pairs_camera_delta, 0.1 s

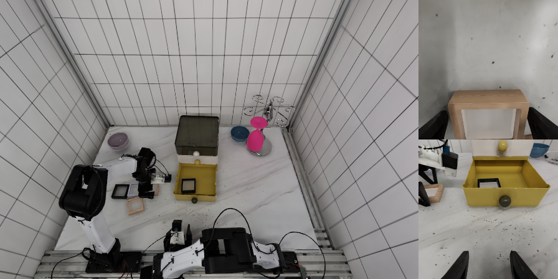R -111 357 789, 4 -43 90, 100 4 -3, 50. L -282 240 960, 9 62 78, 11 77 -63, 91. Camera 902, 0 -65 -76

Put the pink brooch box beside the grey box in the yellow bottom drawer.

R: position x=+0 y=+0 z=+0 rotation rx=+0.1 ry=+0.0 rz=+0.0 grip=+1 | L: position x=+1 y=+10 z=+10 rotation rx=-1.1 ry=-0.4 rz=+0.3 grip=-34
